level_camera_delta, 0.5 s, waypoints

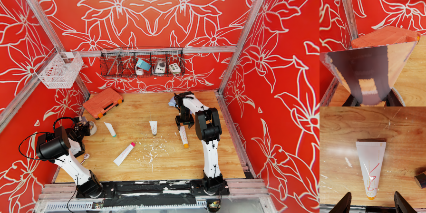R 138 816 486, 2 97 -26, 99 1 13, 65. L -532 804 528, -8 25 97, 100 4 7, 37. Camera 888, -2 77 64, 100 3 0

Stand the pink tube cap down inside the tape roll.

R500500500500500500501 L503515495496500498463
